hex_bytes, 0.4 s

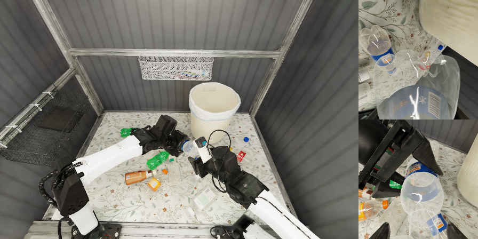R 67 571 315, -50 49 71, 82 -1 58, 55. L 23 603 391, 65 69 32, 41 -67 62, 57. Camera 809, -1 74 68, 100 1 0

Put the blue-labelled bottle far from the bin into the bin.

7F67EE8068047F17FF652800800800800800800D3A
